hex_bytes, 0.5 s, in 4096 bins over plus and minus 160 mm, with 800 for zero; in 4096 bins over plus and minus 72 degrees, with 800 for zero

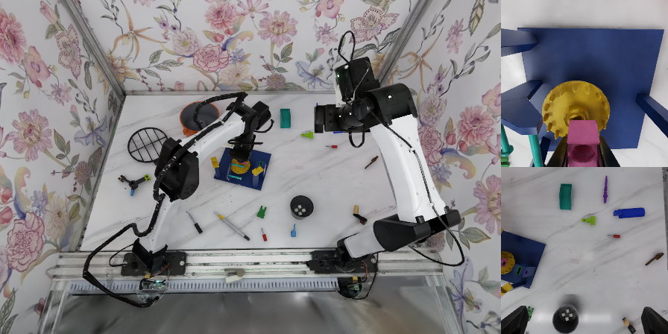R 232 566 465, 0 85 52, 100 -1 2, 94. L -30 811 509, -8 99 7, 28 -4 96, 24. Camera 903, 0 87 50, 100 0 0

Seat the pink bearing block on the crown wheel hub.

8008008008008008000007FA7F585B800800800FFF
